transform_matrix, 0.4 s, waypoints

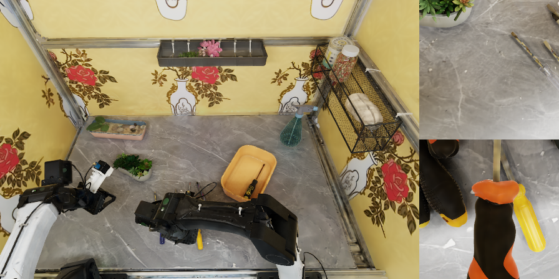R 133 22 93, 15 -7 -99, -23 -97 3, 24. L 237 274 151, 43 -38 -82, -50 -85 13, 31. Camera -130 -63 889, 63 0 -77, -1 -100 -1
right matrix: 0.962 -0.228 0.150 0.133 -0.220 -0.973 -0.067 0.022 0.162 0.031 -0.986 0.093; gripper: 0.024
left matrix: 0.749 -0.503 0.432 0.237 -0.357 -0.855 -0.377 0.274 0.558 0.128 -0.820 0.151; gripper: 0.031

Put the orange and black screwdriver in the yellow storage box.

right matrix: 0.958 -0.236 0.162 0.134 -0.233 -0.972 -0.041 0.023 0.167 0.001 -0.986 0.109; gripper: 0.000
left matrix: 0.748 -0.504 0.432 0.237 -0.357 -0.854 -0.378 0.273 0.559 0.129 -0.819 0.151; gripper: 0.032
